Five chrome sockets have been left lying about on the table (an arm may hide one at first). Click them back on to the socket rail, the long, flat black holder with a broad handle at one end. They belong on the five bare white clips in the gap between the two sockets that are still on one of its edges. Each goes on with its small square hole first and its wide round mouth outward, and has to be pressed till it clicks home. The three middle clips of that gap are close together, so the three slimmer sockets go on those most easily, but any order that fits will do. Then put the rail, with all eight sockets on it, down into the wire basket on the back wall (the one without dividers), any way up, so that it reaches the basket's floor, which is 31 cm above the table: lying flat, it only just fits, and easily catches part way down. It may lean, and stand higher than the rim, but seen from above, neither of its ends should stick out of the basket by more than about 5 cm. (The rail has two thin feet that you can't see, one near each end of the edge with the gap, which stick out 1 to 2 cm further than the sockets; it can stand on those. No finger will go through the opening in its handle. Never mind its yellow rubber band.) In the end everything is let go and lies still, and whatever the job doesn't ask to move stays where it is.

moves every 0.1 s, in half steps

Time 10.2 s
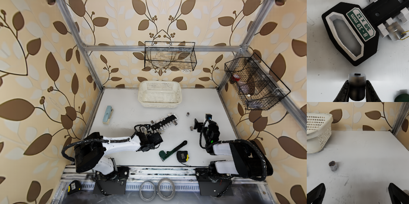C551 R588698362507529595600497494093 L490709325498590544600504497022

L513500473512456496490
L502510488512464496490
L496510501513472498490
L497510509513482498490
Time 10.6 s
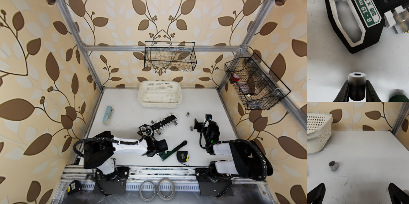C551 R588698362507529595600497494093 L492712321492589544599503511022

L496510511511490498490
L495512515511494498490
L495510515511496499490
L497508514511496499490
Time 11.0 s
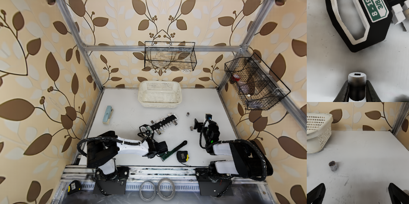C551 R588698362507529595600497494093 L492717320491589544599503514022

L499504515511498499490
L497504516511498499490
L495506515511498499490
L495502515510498501490
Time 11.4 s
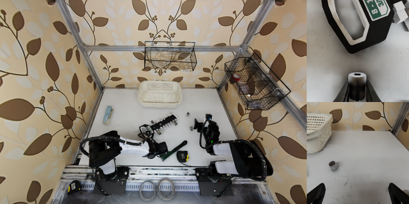C551 R588698362507529595600497494093 L492719321492588546599502515022

L494500511508498501490
L493500508506498502490
L492500506
L492500506
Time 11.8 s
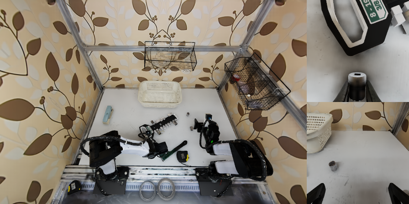C551 R588698362507529595600497494093 L493719322492588547599501515022

L491500503
L491498503
L491500501
L494498500
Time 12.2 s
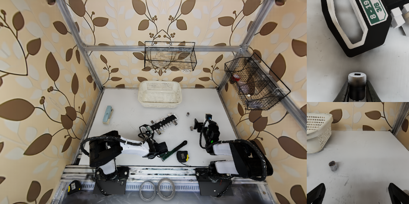C551 R588698362507529595600497494093 L493719322492587549599500516022

L496498501
L496498501
L496498501
L496498499
L496498499
L496498499
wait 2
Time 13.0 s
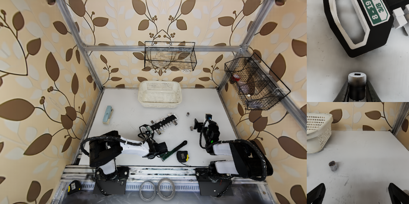C551 R588698362507529595600497494093 L492719322491587549599501516022

hold
hold
hold
R507502492484498499460 L502498501500500500540
R513504485470496496460 L502498501500500500540
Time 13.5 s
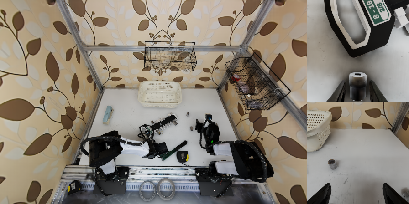C551 R589698362508532594600497493065 L491719322490587549599502516048

R519502481457494496472 L504474501501500498540
R517514476447490495493 L508448503501500496521
R512542464434488495500 L516434516494494492514
R509556454428486495500 L528428530488490485500
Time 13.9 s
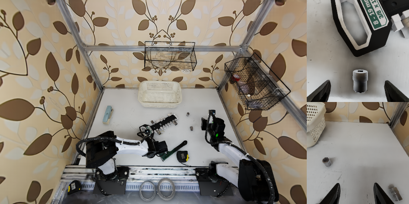C551 R594694362509544589600494493048 L491715322489587548599504516081

R508550450430484495500 L532442549476482483500
R510538451434486495500 L530458556468478483500
R510530453436486495500 L535468558461476483500
R510532453435486497500 L538480555457478483500
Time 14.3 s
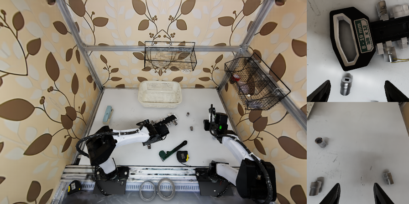C551 R597697357507571570599490500048 L496705334492594534594496533081

R512530451435486497500 L540486551455478483500
R513526449437486498500 L540488551454478480500
R512522447437486498500 L540490551455478478500
R512518447439486499500 L540492551455476476500
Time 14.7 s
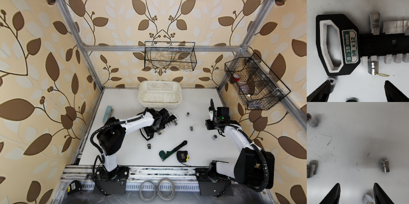C551 R601699353506588548599489507048 L501703345497599514588496548081

R512516445439486499500 L540498551455476476500
R514514446440488497500 L542500552455476476500
R517512444438488496500 L541504554455474476500
R519510443438490496500 L541506554455472478500
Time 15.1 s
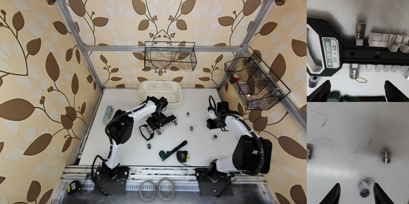C551 R603701350505597524598491515048 L506703357507600495580498560081

R520506441439490494500 L538506549455472478500
R519504443445490494500 L535506541458474480500
R513502448453492497500 L526504523461478483500
R516502446449492495500 L516502503472486489500
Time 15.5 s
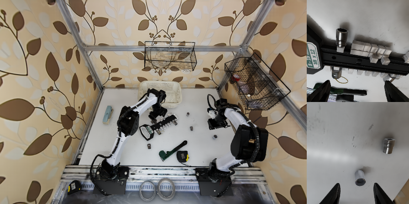C551 R606701346507600504598492519048 L511704366516597482572501569081

R518500445444492496500 L510500491481492494500
R522498448442492495500 L506500487487496496500
R518496445446492497500 L508500494491498495500
R517494444450492498500 L510502501496498494500
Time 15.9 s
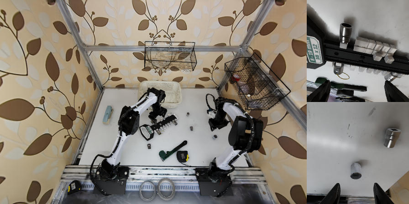C551 R609703344510598484597494523048 L511704364517596476570505571081

R514492446453492497500 L509504503496498494500
R513490449454492497500 L508506503
R512490451454492497500 L503506503
R512488453460494499500
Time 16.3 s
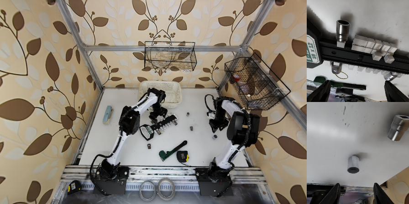C551 R611703341513594468596496526048 L512705364519595474570505571081

R508486458468494500500 L499498504
R504484463474496502500
R500484468480496502500
R499486470482496502500
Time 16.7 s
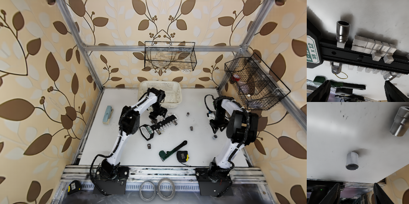C551 R612703340513592464596497527048 L512705364520595474570505572081

R499488470482498502500
R499490470482498502500
R498490474484498503500
R498492480489498502500
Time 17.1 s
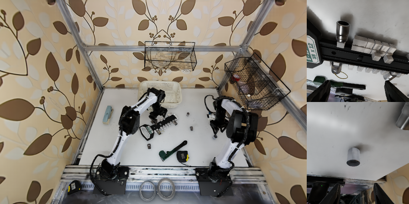C551 R612702337513590459596499528048 L512704364520595474570505572081

R498494487493498502500
R500496494
hold
hold
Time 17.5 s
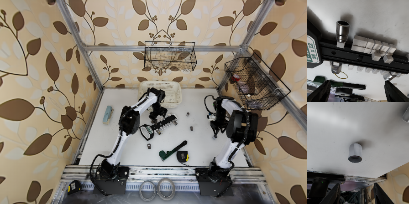C551 R612701336513589456596500529048 L512704364520595474570505572081

hold
hold
R498518499 L509512505502500501508
R494536498 L518526510502502501508
R492550497 L525536513
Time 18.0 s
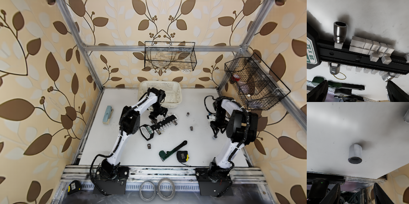C551 R612702336513589457596500529048 L512705365520595475569505572089

R492560497 L527544513
R497562503 L523542508
R498560506 L521534505
R499546508505502497500 L518522502
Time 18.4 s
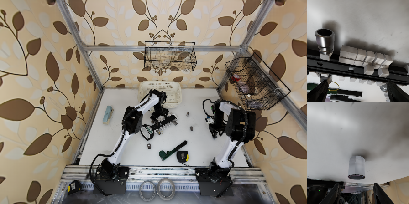C551 R612710334512588455596501529048 L515712367520595474569506572089

R497530508 L516520501
R498518506 L515524501
R497514503 L513520500
R497512501 L510526495
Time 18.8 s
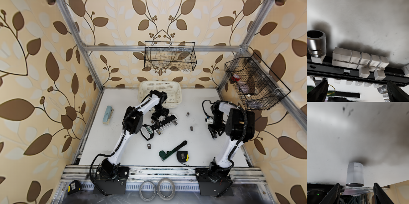C551 R612712335513589456596501529048 L516713368521595476569504572089

R496512499 L508530490
R496508499 L506530489
R498506499 L504530489
L506530489
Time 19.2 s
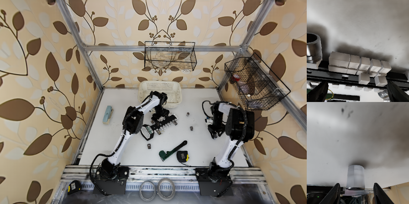C551 R612713335513589457596500528048 L516716368521595475569504572089

L506530489
L506524489
L504524489
L504524489
L504524489
L504524489
L504524489
L504524489
L504524489
L504524489
L504524489
L504524489
L504524489
L504524489
R500500500500500500462 L504524487
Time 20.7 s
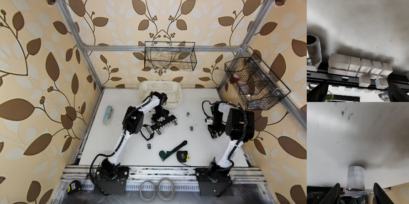C551 R611714335513589457596500528040 L516716368521595475569504572089

R500500500500500500462 L504524489
R500500500500500500479 L504524489
R500500500500500500488 L504524489
R498500499500500500488 L504524489
R500500500500500500487 L504524489
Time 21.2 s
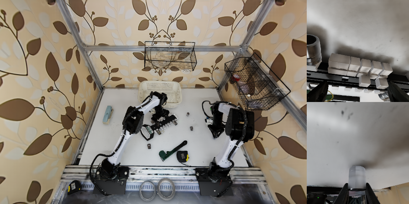C551 R611714335513589457596500528023 L516716368521595475569504572089

R498474499 L504526489
R496448501501500503490 L504528489
R474442502513498506490 L503530491
R453440507526498511490 L503532491
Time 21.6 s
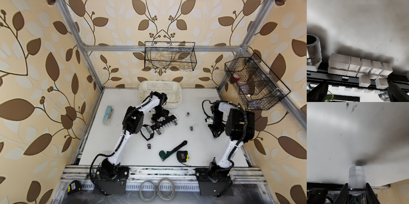C551 R610710335513589457596500529023 L516716368521595475569504572089

R425452509539496515490 L503534491
R407470507545496522490 L503534492
R429486510536500518490 L503534492
R429494523542502520490 L503534492
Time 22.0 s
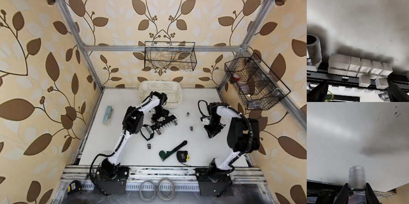C551 R599706333509595471594502534023 L516716368521595475569504572089

R424494531547502522490 L503534492
R436494527542502518490 L503534492
R425488534547500522490 L503534492
R420488538551502524490 L503534492
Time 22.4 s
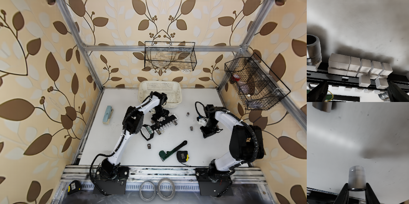C551 R590707333502599487593503536023 L516716368521595475569504572089

R432490532544502521490 L503534492
R422484537547500522490 L503536492
R418484544553502524490 L503534492
R430486538545502522490 L503534492
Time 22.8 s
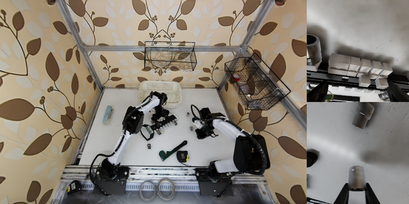C551 R579709332496600502592503540023 L516716368521595475569504572089

R421482539549502525490 L503536492
R414478547554502529490 L503534492
R428478543547502524490 L503534492
R420474545550500527490 L503534492
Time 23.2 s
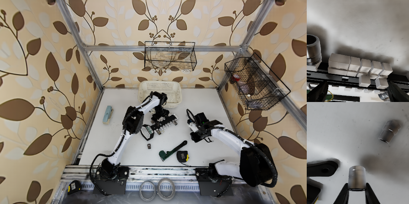C551 R569710332488598517590503543023 L516716368521595475569504572089

R413470553555502531490 L503534492
R425472547548502527490 L503536492
R420466549552502528490 L503534492
R411460557557504530490 L503536492
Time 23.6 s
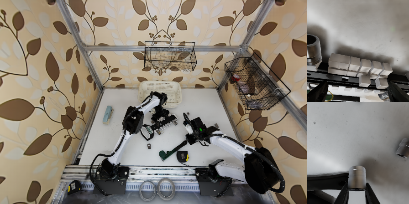C551 R559712332480593531588504546023 L516716368521595475569504572089

R426460551550504527490 L503534492
R417456552553504530490 L503534492
R410450560560506535490 L503534492
R423450554553504530490 L503536492
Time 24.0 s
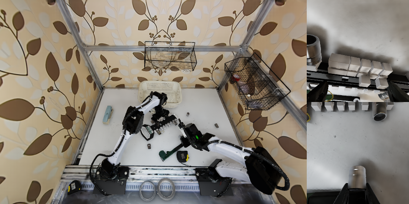C551 R551713333474587543587502550023 L516716368521595475569504572089

R413446553556504534490 L503534492
R404442559561506537490 L503534492
R418446550552504534490 L503534492
R416442548553504537490 L503534492
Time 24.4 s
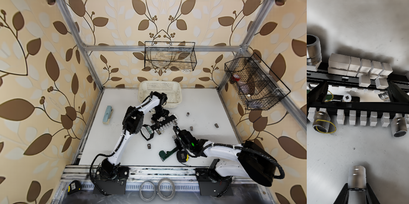C551 R540715333466576556584498554023 L516716368521595475569504572089

R412428555556506542490 L503536492
R414430549552506539490 L503534492
R428444543540506537490 L503534492
R444448547535510535490 L503534492
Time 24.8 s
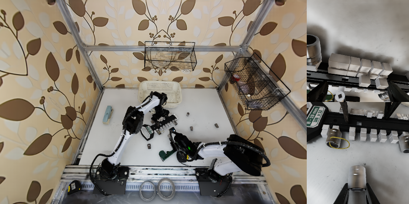C551 R531716336461565565584495555023 L516716368521595475569504572089

R454458542528508530490 L503534492
R459464533523506527490 L503534492
R463456530520506528490 L503534492
R468458527519504525490 L503534492
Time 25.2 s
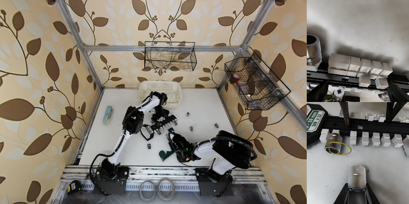C551 R529718338461561568585495553023 L516716368521595475569504572089

R470462526515504524490 L503534492
R472468526516504522490 L503534492
R475472525514504520490 L503534492
R478478522513504519490 L503534492
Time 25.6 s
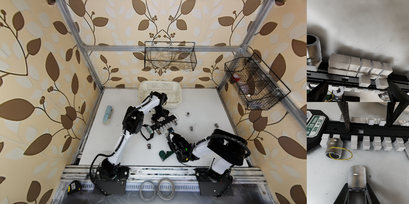C551 R527719339459558571585496552023 L516716368521595475569504572089

R481476519509502516490 L503536492
R484476516508502515490 L503534492
R487476513506502513490 L503534492
R487476513506502513490 L503534492
R487476513506502513490 L503536492
R487476513506502513490 L503534492
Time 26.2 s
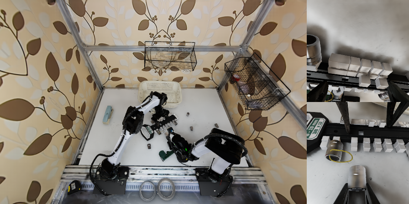C551 R526719340459557571585497552023 L516716368521595475569504572089

R485476512506500513490 L503534492
R486476510507500511490 L503534492
R487478508505500510490 L503534492
R489484507504500508490 L503534492
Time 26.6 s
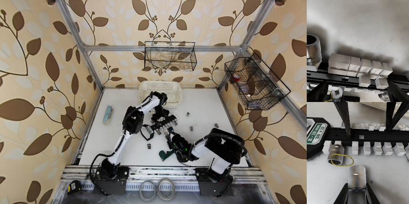C551 R525717341457554572586499552023 L516716368521595475569504572089

R492488506503500505490 L503534492
R494490504 L503536492
R495494503 L503534492
R497494503 L503534492
R497494503 L503534492
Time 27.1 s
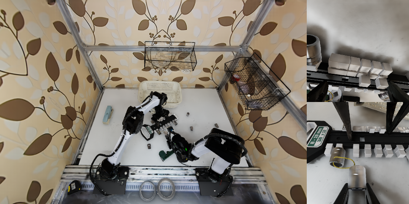C551 R525717341456553573586500552023 L516716368521595475569504572089

R497496501 L503536492
L503534492
L503534492
L503534492
R497506503501500503490 L503534492
R494512506 L503534492
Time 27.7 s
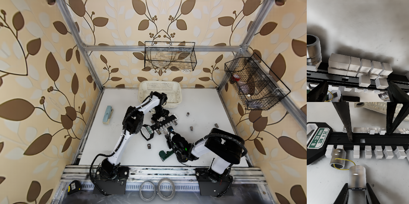C551 R524716341456552573586500552023 L516716368521595475569504572089

R492516512501502504490 L503536492
R491520514501502504490 L503534492
R491512514 L503534492
R492506512 L503534492
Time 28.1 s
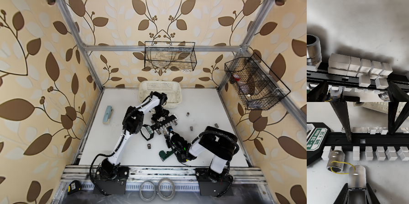C551 R523718343455551574586501551023 L516716368521595475569504572089

R492502510 L503534492
R492506510 L503534492
R495510509 L503536492
R495514509 L503534492
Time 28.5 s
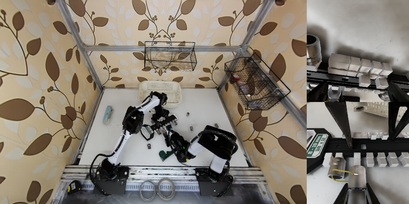C551 R521717345455549574586503551023 L516716368521595475569504572089

R493512515 L503534492
R491510520 L503534492
R490508522 L503534492
R491502520 L503534492
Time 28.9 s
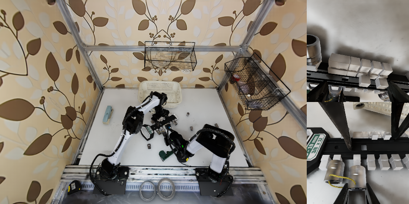C551 R520719347455551573586503551023 L516716368521595475569504572089

R490500518 L503534492
R492498518 L503534492
R489496521 L503534492
R489496521 L503534492
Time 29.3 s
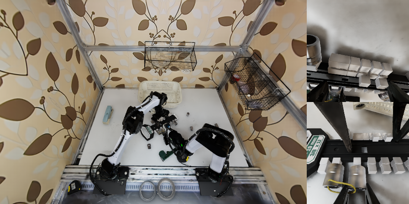C551 R519719349455552573586503551023 L516716368521595475569504572089

R489496520 L503534492
R493496515 L503534492
R494496513 L503536491
R494496513 L503536491
R494496513 L503534491
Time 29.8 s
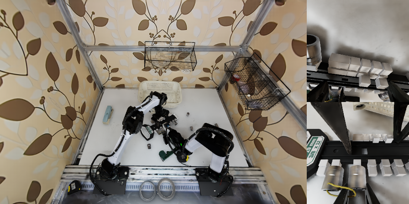C551 R519719349455552573586503551023 L516716368521595476569504573089

R494496511 L503534491
R497496509 L506536489497504503500
R497496508 L508534488497506503500
R498496506 L509534486497506503500
